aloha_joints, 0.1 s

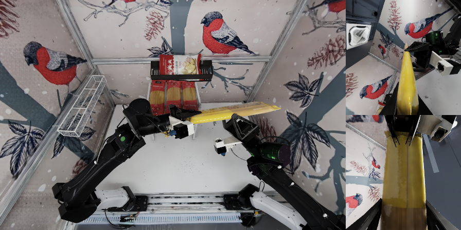R joints 31 46 43 47 -20 -110, 183 -128 532, 39 65 65, -80 -11 60, 75. L joints -48 70 91 -16 32 52, 174 -22 537, 18 -98 6, -57 -15 -81, 18. Camera -118 58 900, 64 0 -77, -1 -100 -1
[-0.844, 1.226, 1.584, -0.271, 0.559, 0.915, 0.19, 0.549, 0.795, 0.759, 0.818, -0.357, -1.923, 0.80]

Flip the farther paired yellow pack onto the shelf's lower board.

[-0.854, 1.277, 1.707, -0.361, 0.580, 1.188, 0.00, 0.487, 0.953, 0.799, 1.197, -0.421, -1.961, 0.37]
